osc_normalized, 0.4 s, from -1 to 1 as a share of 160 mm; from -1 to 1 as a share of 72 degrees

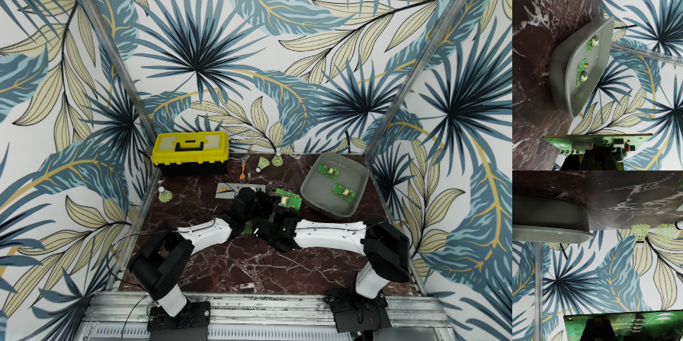R 292 -113 152, 83 -39 -40, 41 91 -4, 7. L 329 -61 178, 48 -82 -31, 36 -14 92, 7. Camera -93 67 887, 63 -6 -78, -9 -100 1

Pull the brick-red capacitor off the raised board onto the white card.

[-0.006, 0.011, -0.002, 0.001, 0.001, 0.004, 1.00, -0.107, 0.112, 0.058, -0.007, -0.006, 0.000, 1.00]
